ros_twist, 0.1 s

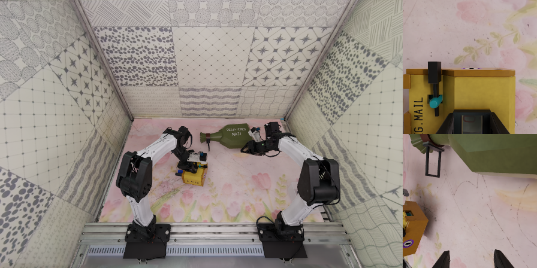R 369 -185 126, 25 60 -76, 17 -80 -58, 43. L 269 96 114, -23 -49 -84, -96 25 11, 34. Camera -128 62 882, 63 0 -77, 0 -100 0

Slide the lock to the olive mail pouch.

right_twist: {linear: {x: 0.000, y: 0.000, z: 0.000}, angular: {x: 0.00, y: 0.00, z: 0.00}}
right_gripper: {position: 0.042}
left_twist: {linear: {x: 0.053, y: -0.102, z: -0.009}, angular: {x: 0.11, y: -0.07, z: 0.25}}
left_gripper: {position: 0.000}
